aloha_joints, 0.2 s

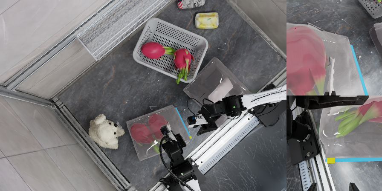R joints 63 94 65 -23 -26 12, 133 103 153, -13 70 -70, 82 -33 -48, 39. L joints -15 39 30 -41 14 -9, 205 207 138, 54 -41 -74, -29 -91 29, 2. Camera 305 304 1351, 11 -9 -99, -65 -76 0
[-0.255, 0.684, 0.524, -0.707, 0.253, -0.158, 0.02, 1.092, 1.632, 1.132, -0.399, -0.452, 0.204, 0.41]

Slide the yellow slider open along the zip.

[-0.255, 0.684, 0.523, -0.707, 0.254, -0.158, 0.00, 1.113, 1.681, 1.145, -0.362, -0.444, 0.218, 0.41]
